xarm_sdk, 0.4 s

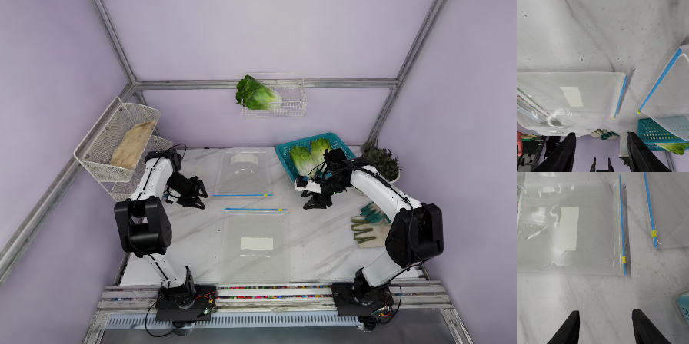R 285 -127 172, 2 61 -79, 100 -4 -1, 47. L 298 262 161, -4 -49 -87, 100 -4 -2, 47. Camera -162 52 874, 65 0 -76, -1 -100 -1
right.set_servo_cartesian([285.2, -127.1, 171.6, -179.6, -37.6, 87.7])
right.set_gripper_position(420)
left.set_servo_cartesian([297.7, 262.0, 160.8, -178.7, 29.4, 88.3])
left.set_gripper_position(423)

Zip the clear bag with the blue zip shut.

right.set_servo_cartesian([284.9, -127.7, 170.3, -178.5, -37.6, 87.3])
right.set_gripper_position(424)
left.set_servo_cartesian([298.7, 263.0, 166.0, -179.5, 29.0, 87.9])
left.set_gripper_position(424)
